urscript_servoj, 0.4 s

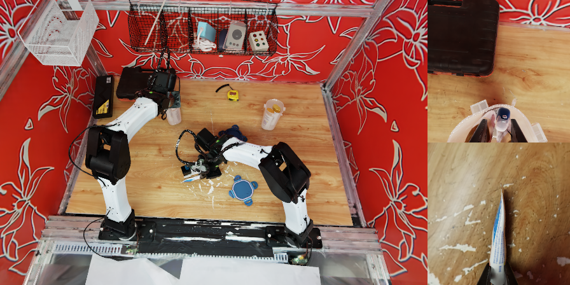R joints 50 116 77 -40 -23 -63, 221 44 16, -17 39 -91, 91 40 0, 14. L joints -18 114 92 -28 -13 -17, 516 191 134, 66 4 -75, 9 -100 2, 22. Camera -112 -10 908, 48 1 -88, 4 -100 1
servoj([0.8641, 2.0309, 1.3450, -0.7042, -0.3944, -1.1001]) # right
rq_move(217) # right
servoj([-0.3139, 1.9899, 1.5986, -0.4939, -0.2339, -0.2969]) # left
rq_move(195) # left

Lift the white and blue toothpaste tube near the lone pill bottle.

servoj([0.8664, 1.9757, 1.3728, -0.7638, -0.3835, -1.0801]) # right
rq_move(255) # right
servoj([-0.3130, 1.9861, 1.6958, -0.5997, -0.2244, -0.3047]) # left
rq_move(196) # left
